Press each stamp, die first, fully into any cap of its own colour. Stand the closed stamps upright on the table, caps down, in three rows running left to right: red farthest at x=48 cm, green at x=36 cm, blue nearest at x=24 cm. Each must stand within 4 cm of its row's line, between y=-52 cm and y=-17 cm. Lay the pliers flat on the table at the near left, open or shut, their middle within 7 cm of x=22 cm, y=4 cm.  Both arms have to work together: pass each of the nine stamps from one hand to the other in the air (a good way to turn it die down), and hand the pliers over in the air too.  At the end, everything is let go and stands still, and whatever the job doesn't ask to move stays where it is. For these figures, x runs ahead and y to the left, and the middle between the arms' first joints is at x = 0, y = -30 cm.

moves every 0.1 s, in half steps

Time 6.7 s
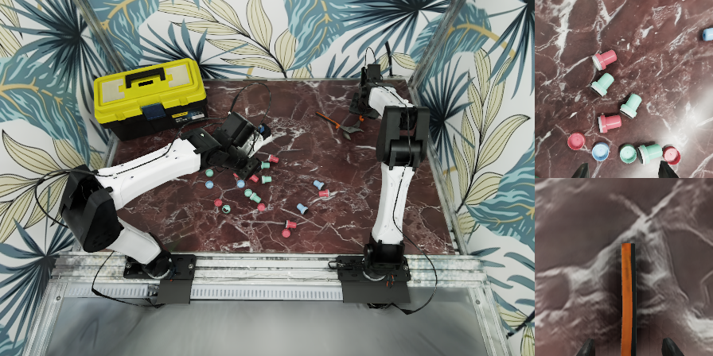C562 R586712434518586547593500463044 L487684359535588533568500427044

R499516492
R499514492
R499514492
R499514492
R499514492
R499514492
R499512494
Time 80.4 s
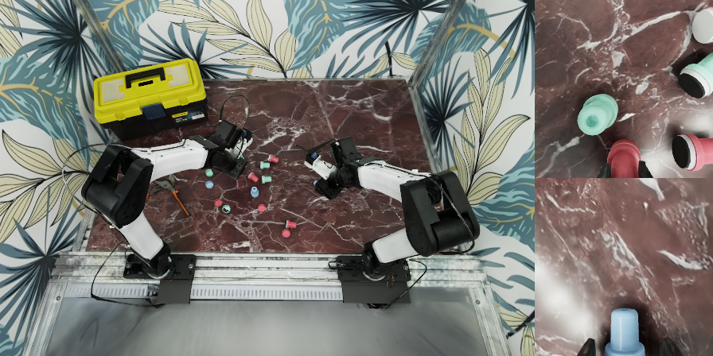C562 R542712357469591527566500575044 L472711372521592533583501444017

R503508494 L487512478493500505490
R503506494 L490482483500500500490
R501506494 L494454489507500495490
R501506494 L494456489507500495490
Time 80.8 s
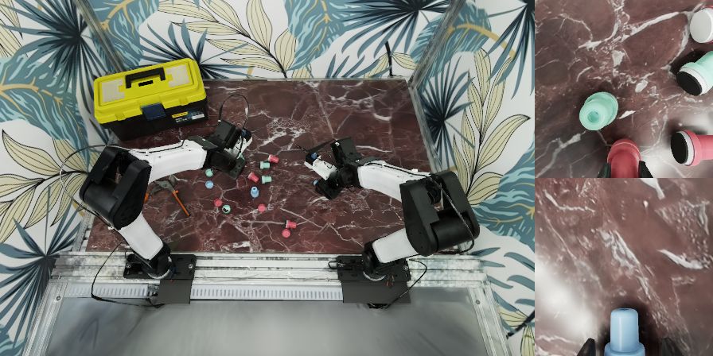C562 R542713357469591527566500575044 L472708371522591534583501444017

R501506494 L500434502505500495490
R501504496 L506426511
R501502496 L508420517
R501502496 L517422534
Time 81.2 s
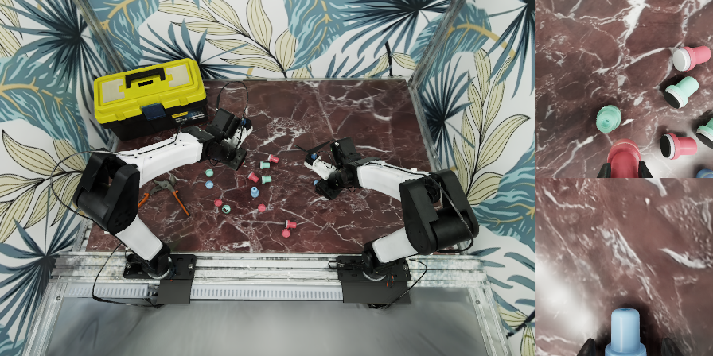C562 R542713357469591526566500575044 L474697376524589538583501444017

L517442540496498503490
R502502498498500500460 L518468546493498505490
R502502498498500500460 L519486548489496506490
R500500498500500500477 L517498548489496506490
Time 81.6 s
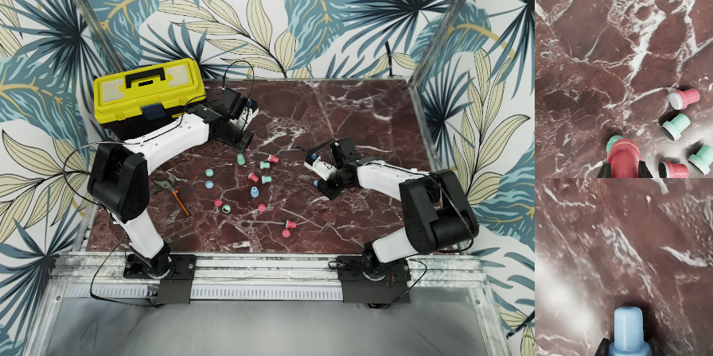C562 R542713357470592526566500575024 L479691386524589538584502445017

R500500498500500500477 L519498552491496505490
R499478506508500503477 L522500556492496503490
R496454515517500506490 L522506558494496503490
R496426515517500506490 L517514554494496503490
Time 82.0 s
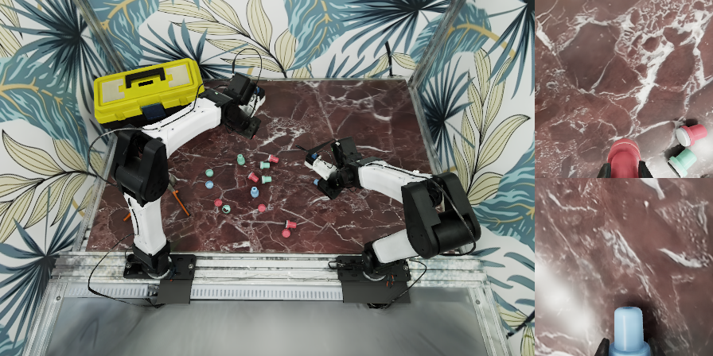C562 R542711357469591529566499575024 L484691397522590538585502447017

R496406513515500506490 L515520552492496503490
R497426508508500503490 L508516533492498503490
R500458500 L509524535494498503490
R503490490 L509530535494498503490
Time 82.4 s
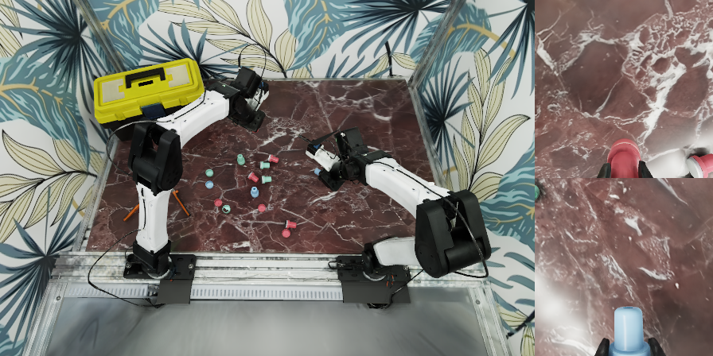C562 R541700359467588534566496575024 L486694405521591537585502448017

R503500490 L514544543494496501490
R500496498 L512556543494496501490
R500494500 L505556524494498501490
R498494502 L502546512
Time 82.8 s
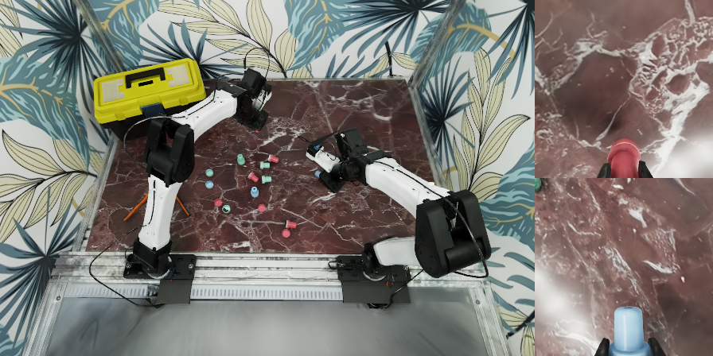C562 R541701358468589532566497575024 L488704411519592535586502449017

R498494502 L503536504498500500490
R498494502 L502538500496500501490
R498494502 L497550492490500503490
R500496502 L494560487489500506490
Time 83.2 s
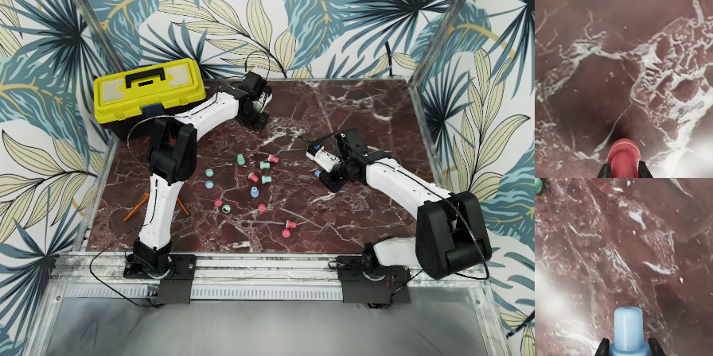C562 R541700358467589533566496575024 L488708412519592535586502449017

L492566485487498508490
L492568483485498508490
R479486509508492511490 L497530490492500503516
R458472516513486522490 L497508490494500501516
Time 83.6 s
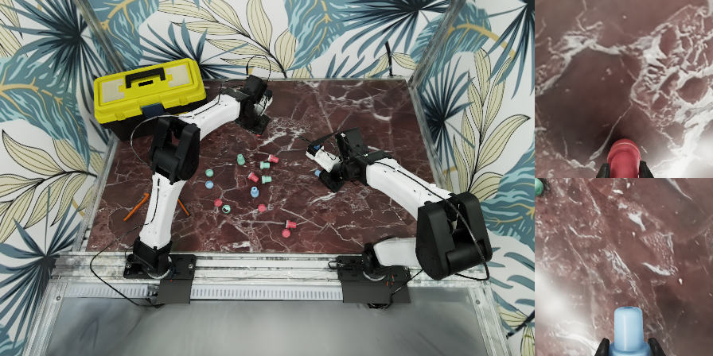C562 R541699359466588534566496575024 L488711412518593533586501449024

R438460522521480534490 L496506488494500501514
R425456526524474541490 L497500490
R425458524524474541490 L497470494502500498500
R428464520521474539490 L500440498507500495500
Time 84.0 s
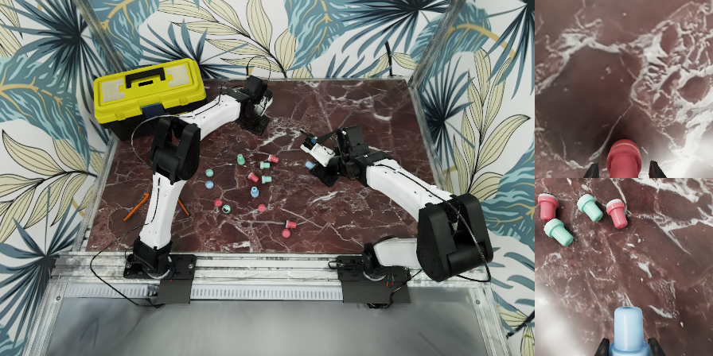C562 R532693363449577539560498580024 L488711412518593533586501449031

R437474514519476534490 L500422500511500492500
R439476514516476532490 L498398488509498489500
R439480514516476532490 L495380474506498485500
R443482512516476530490 L493386465502498486500
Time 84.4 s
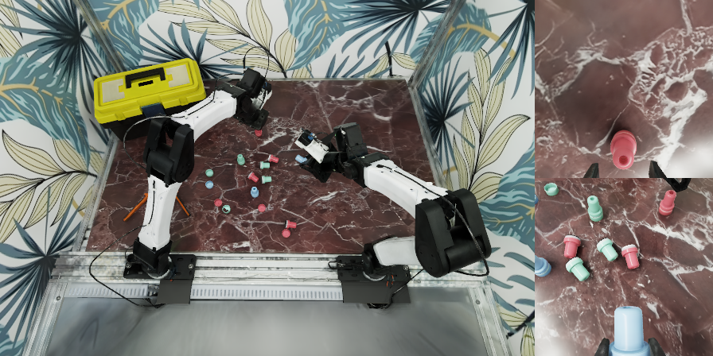C562 R525689366436565541552499585024 L489700412522590537586500449031

R441480510516476532490 L489400447497496480500
R441476512516476532490 L487416431493496475500
R443476512516478532490 L484432425489496475500
R441472512517478534490 L488426427490496469513
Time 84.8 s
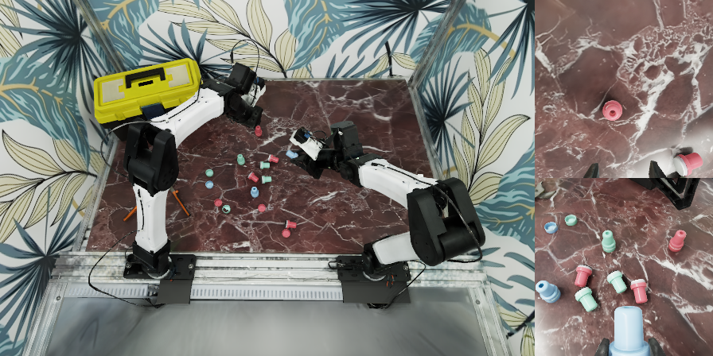C562 R518686368424552539544498590024 L486690403529589536587491451034

R437468512519476538490 L492420426493496467513
R447472509516480532490 L495432436494498471506
R445470509519478534490 L498428438496498468500
R443466510519478536490 L500428437495496466500
